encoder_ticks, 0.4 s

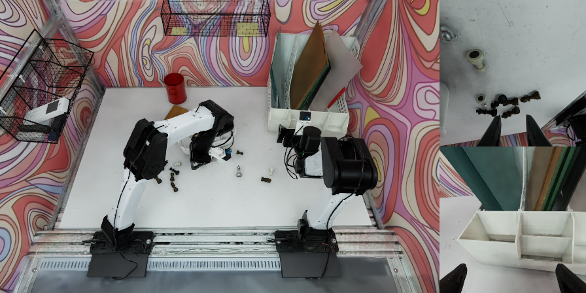R joints -3 97 25 53 -7 5, 413 -306 96, 94 6 -32, 2 -99 -11, 90. L joints -45 129 109 -92 -7 39, 259 73 82, -18 35 -92, -98 -12 15, 28. Camera -196 -28 879, 56 1 -83, 0 -100 -1
2013,3157,2334,2654,1966,2101,90,1532,3515,3288,1002,1968,2490,28

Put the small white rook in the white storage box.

2013,3157,2334,2654,1966,2101,90,1526,3519,3248,1136,1956,2481,29
